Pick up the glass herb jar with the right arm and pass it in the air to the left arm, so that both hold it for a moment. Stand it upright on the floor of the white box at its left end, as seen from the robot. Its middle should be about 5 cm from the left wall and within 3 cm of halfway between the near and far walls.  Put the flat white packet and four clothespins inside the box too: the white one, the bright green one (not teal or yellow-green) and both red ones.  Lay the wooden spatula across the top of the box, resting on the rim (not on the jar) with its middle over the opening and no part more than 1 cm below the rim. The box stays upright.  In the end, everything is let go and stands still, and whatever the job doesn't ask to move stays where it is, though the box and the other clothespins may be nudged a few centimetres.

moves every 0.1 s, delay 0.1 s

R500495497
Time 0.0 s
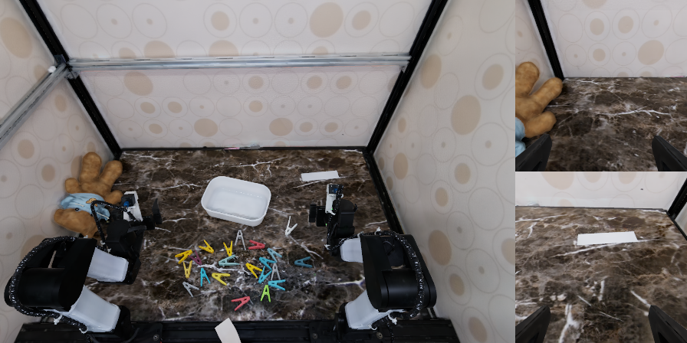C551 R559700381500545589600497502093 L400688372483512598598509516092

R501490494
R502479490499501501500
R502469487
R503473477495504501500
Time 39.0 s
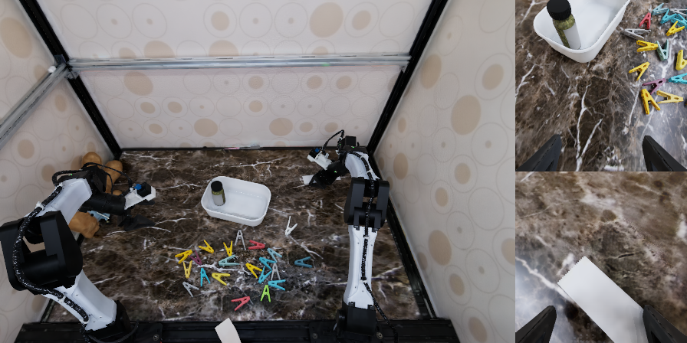C551 R558719423451582529562509578083 L414688363567571522528503404074

R502505498
R502505498
R502504498
R502504499
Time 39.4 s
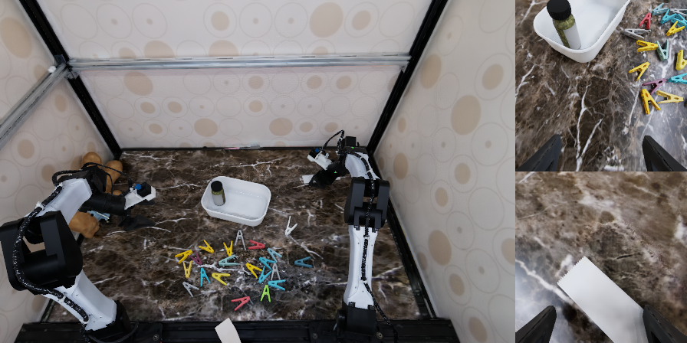C551 R558719423451582530563508578083 L414688363567571522528503404074

R502504498
R502504496
R502505494
R503505491
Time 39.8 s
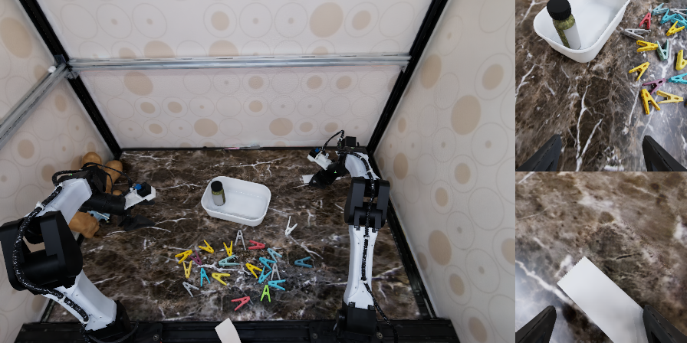C551 R558719423452582531563508578083 L414688363567571522528503404074

R503506487
R503506482497501498500
R503507477496501499500
R503507473495501499500
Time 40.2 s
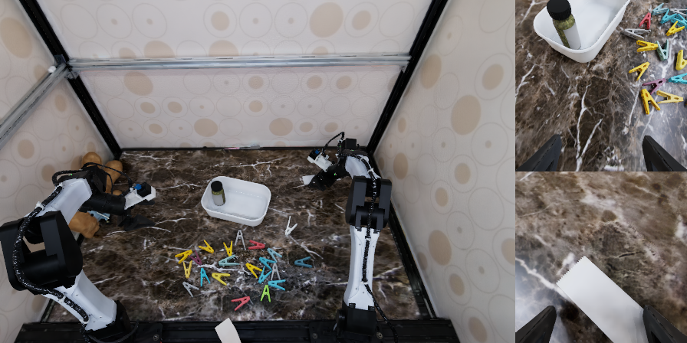C551 R557719421452581533563505578083 L414688363567571522528503404074

R503508471495500499500
R504508470495500499500
R505509469495500499500
R506510468495501499500
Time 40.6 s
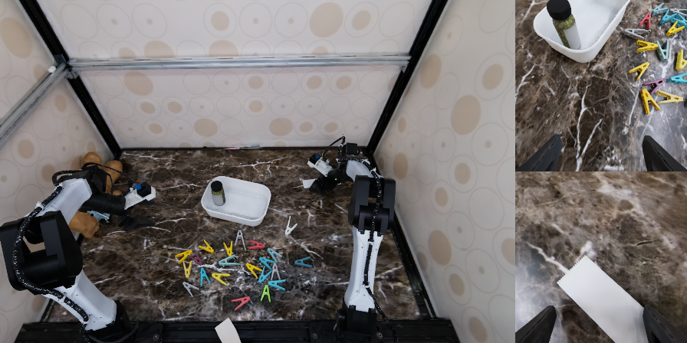C551 R557719415452581533562505578083 L414688363567571522528503404074

R506510467494501499500
R506511467494501499500
R505512468494501499500
R504512474494500499500
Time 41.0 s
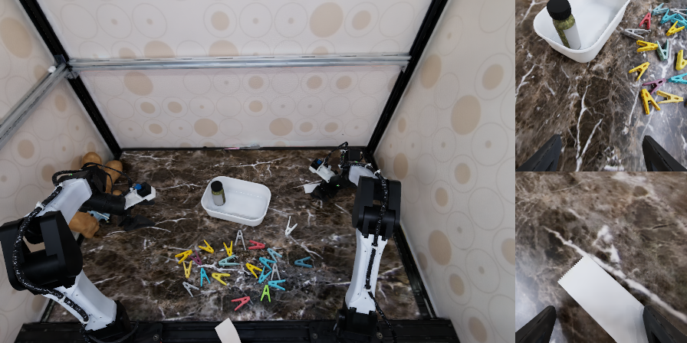C551 R558719409452581534562504578083 L414688363567571522528503404074

R504513475493500499500
R504513476493501499500
R504514473492501499500
R503514475491501500500
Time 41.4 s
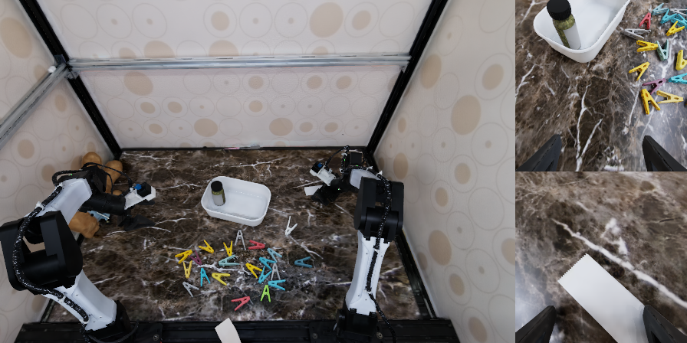C551 R558719406452580536562502578083 L414688363567571522528503404074

R503514476491501500500
R503515475491501500500
R503515473491501500500
R503515473490501500500
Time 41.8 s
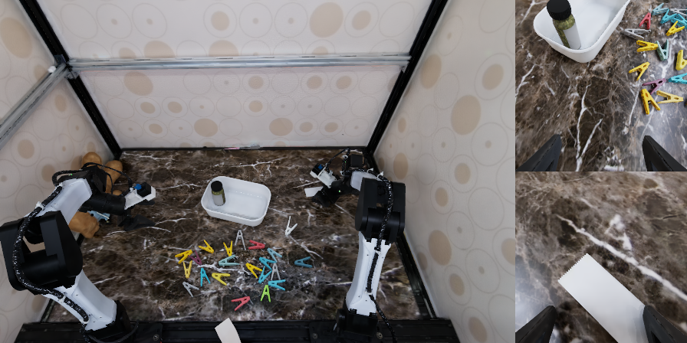C551 R558719405452580537562501578083 L414688363567571522528503404074

R502516473489501499500
R502516475489501499500
R502517476489501499500
R502517477489502500500
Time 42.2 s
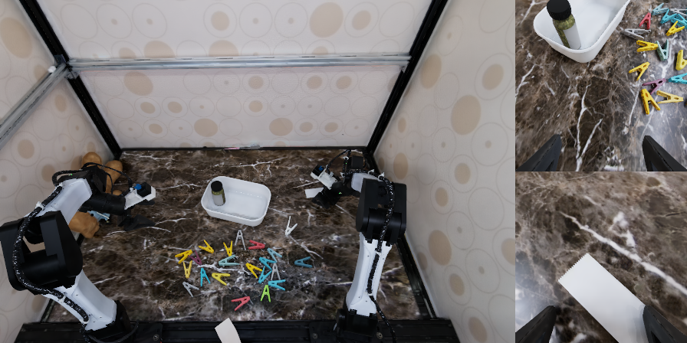C551 R558719403452580537562501579083 L414688363567571522528503404074

R501517477489501500500
R500500500500500500500
hold
hold
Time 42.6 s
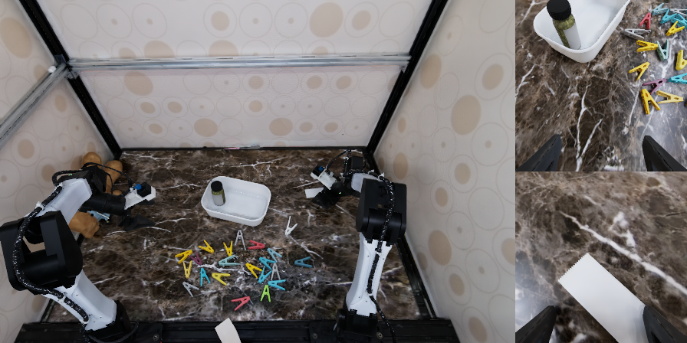C551 R558719403452579537562500579083 L414688363567571522528503404074

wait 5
R501502497
R501503496
R502504490
R503505484
R503505479
R504505475
R503501478497500499500
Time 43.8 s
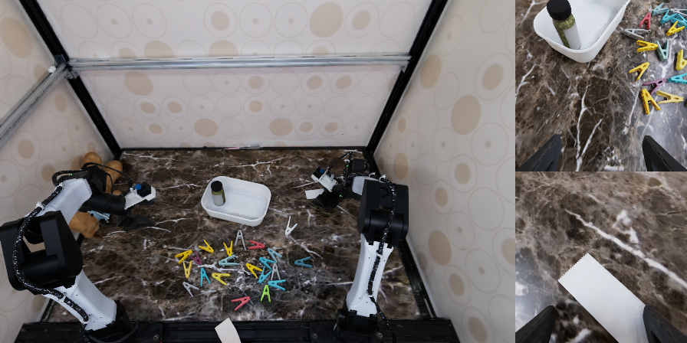C551 R558720401452578539562499578083 L414688363567571522528503404074

R503497481496500499500
R502491483497500499500
R502484483497500499500
R504479485495493496500
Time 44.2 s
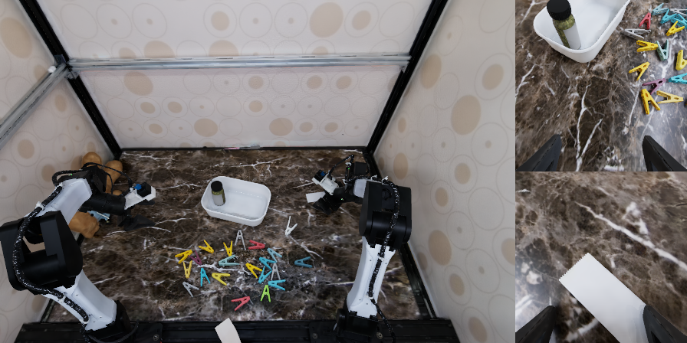C551 R559719396451579537562501578083 L414688363567571522528503404074

R507475490495487493500
R511473499496481490500
R512477504497478488500
R511489501495476488494
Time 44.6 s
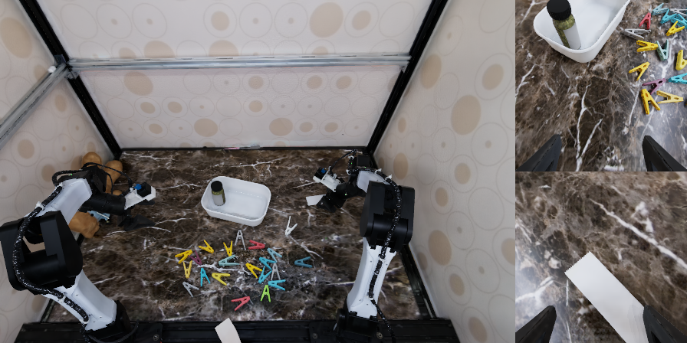C551 R561712397454584528552500585083 L414688363567571522528503404074

R509497495492475487494
R508498494492474487493
R508496495493474486500
R507494496495474486493
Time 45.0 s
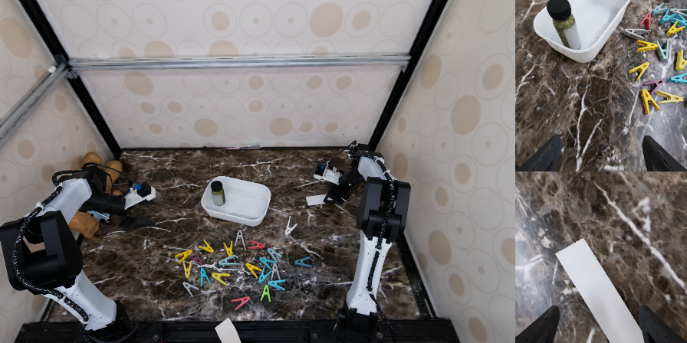C551 R565712398461591513533500594074 L414688363567571522528503404074

R505494496495474486495
R505495497496474486493
R506495498497475487500
R504496496497480490500
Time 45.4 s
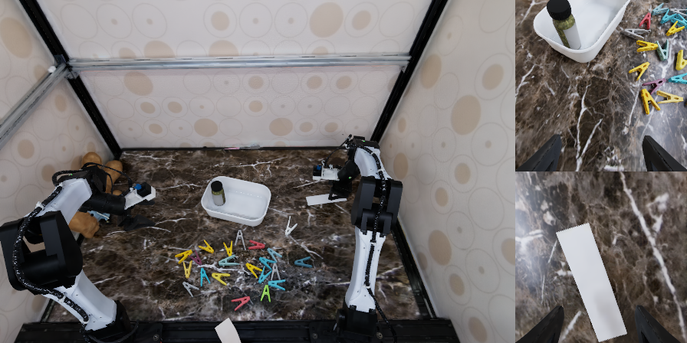C551 R567711399471596504514500599067 L414688363567571522528503404074

R504496497498481491500
R504495499498481490500
R502496501499484492500
R500496501499486493494
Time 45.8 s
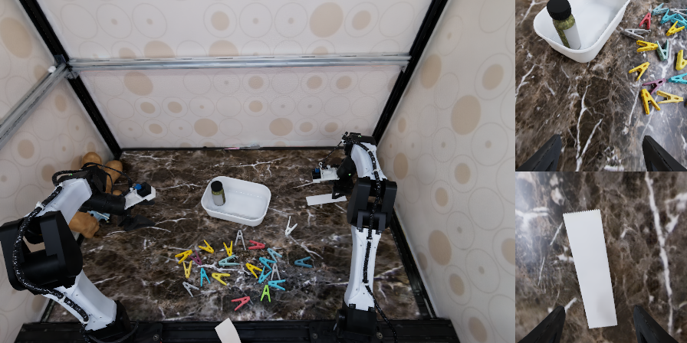C551 R569711400481598499496501600066 L414688363567571522528503404074

R499496500499487494494
R499496501500490496500
R499496500500492498500
R499497498500494499500
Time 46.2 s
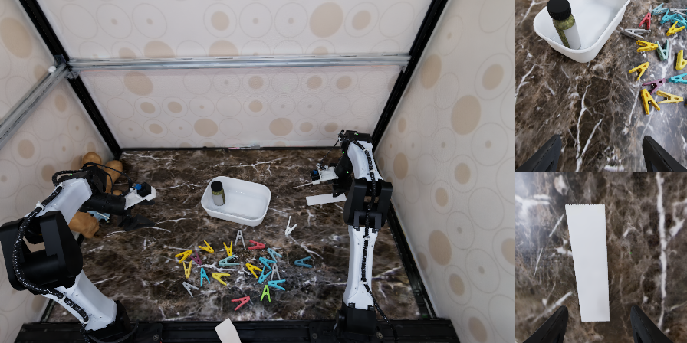C551 R569711400486599496489502599060 L414688363567571522528503404074

R499497499500496499500
R498497500500496499500
R498496500500497500500
R498497501
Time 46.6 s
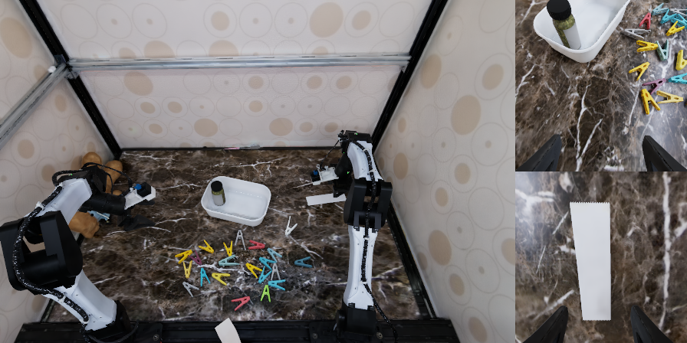C551 R569711400487599496487502599060 L414688363567571522528503404074

R498498501
hold
hold
hold
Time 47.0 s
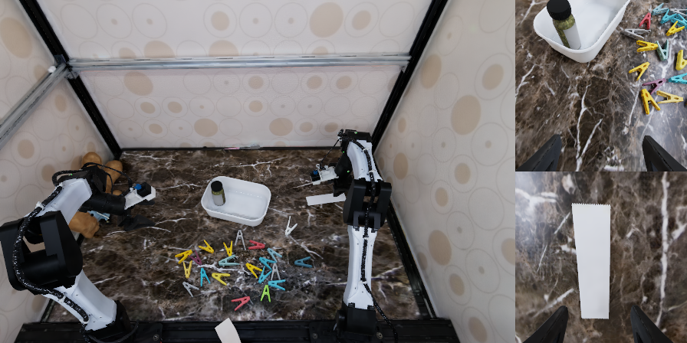C551 R569710400487599495485503599060 L414688363567571522528503404074

hold
hold
hold
hold
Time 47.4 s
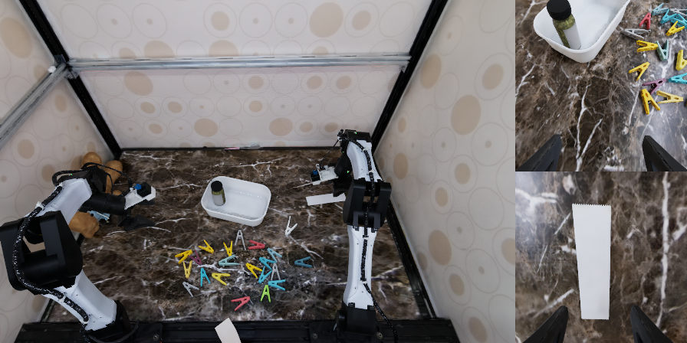C551 R569710400487599496485502599060 L414688363567571522528503404074

hold
R498504500
R497511500501499500500
R495516497501499500507
R494516497501499500507
R495506501505499500500
R498495507508500500500
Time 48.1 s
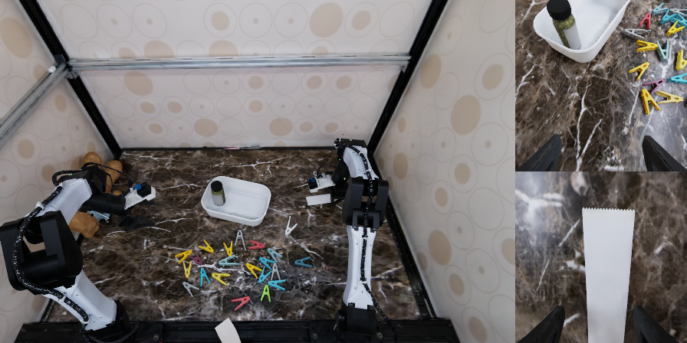C551 R567720396486598488484509598066 L414688363567571522528503404074

R500491507508500499500
R500493507508500500500
R500497506507500500500
R499499506506500500500
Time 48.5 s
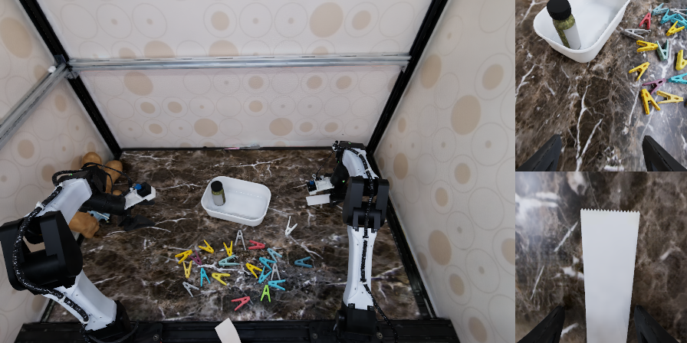C551 R567721396486599491484506598066 L414688363567571522528503404074

R499501506505500500500
R499502506505500500500
R499504505505500500500
R499505505504500500500
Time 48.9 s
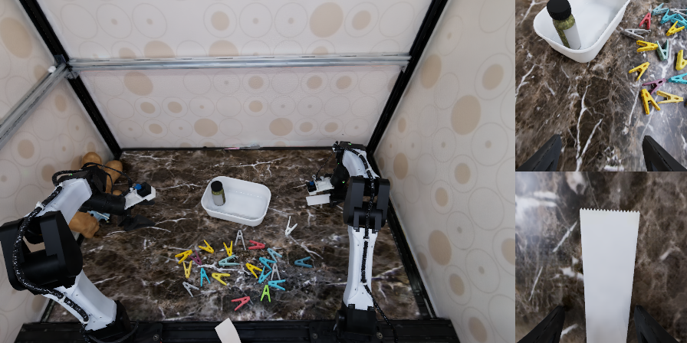C551 R567721396486599493484505599066 L414688363567571522528503404074

R498506506504500500500
R498507505504500500500
R498508505503500500495
R498510505503500500495
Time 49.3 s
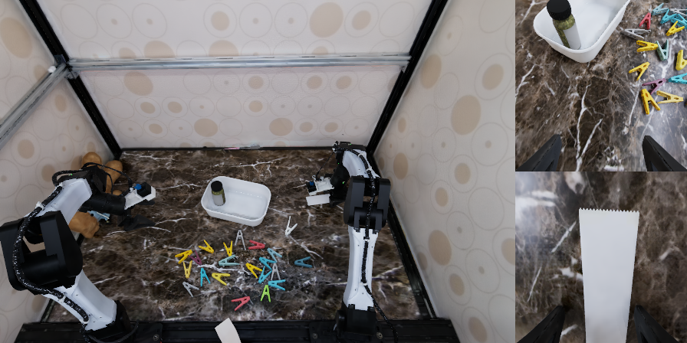C551 R567721396486599494484504599066 L414688363567571522528503404074

R498509504502500500494
R498509502502500500494
R498509502501500500494
R499509500501500500494
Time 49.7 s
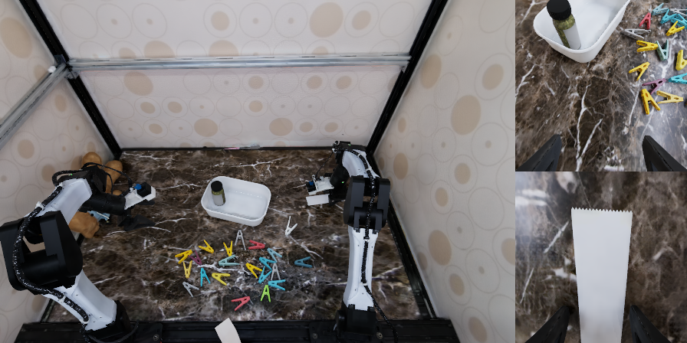C551 R567721397487599496483502599056 L414688363567571522528503404074

R499508499500500500494
R499508499500501500494
R499508499500501500494
R499508499500500500494
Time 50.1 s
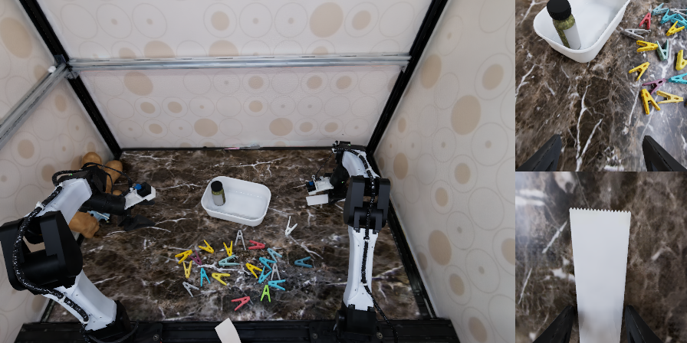C551 R566721397487599496483502599049 L414688363567571522528503404074

R499508500500500500494
R499508500500500500494
R499508500500500500494
R499508500500500500494
